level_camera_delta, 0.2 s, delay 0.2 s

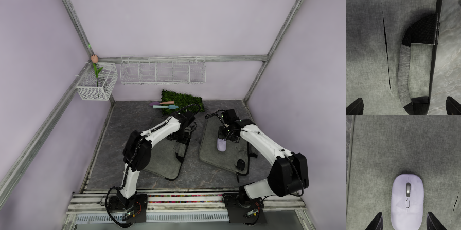R 312 747 450, 6 93 36, 98 2 -20, 46. L 37 772 424, 2 100 8, 94 1 -34, 88. Camera 875, 0 77 64, 100 0 0

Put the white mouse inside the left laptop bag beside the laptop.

R504501492499503497501 L500500500500500500499
